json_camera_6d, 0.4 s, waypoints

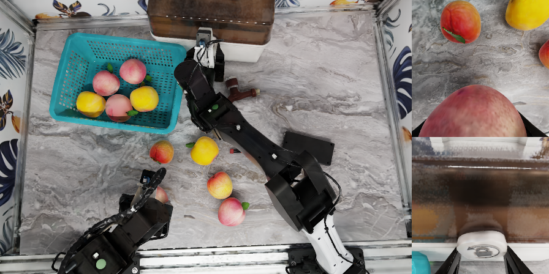R 6 -242 711, 12 -88 46, 99 10 -7, 49. L -135 165 674, 12 -22 97, 97 22 -7, 76. Camera 787, -2 -18 -98
{"right": {"position": [0.006, -0.242, 0.711], "rotation": [-0.015, -0.461, -0.887, 0.993, 0.100, -0.069], "gripper": 0.049}, "left": {"position": [-0.135, 0.165, 0.674], "rotation": [0.201, -0.948, -0.246, 0.972, 0.225, -0.073], "gripper": 0.076}}

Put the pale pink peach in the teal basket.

{"right": {"position": [0.044, -0.241, 0.708], "rotation": [-0.010, -0.442, -0.897, 0.975, 0.197, -0.108], "gripper": 0.006}, "left": {"position": [-0.156, 0.134, 0.633], "rotation": [0.206, -0.951, -0.229, 0.973, 0.224, -0.055], "gripper": 0.036}}
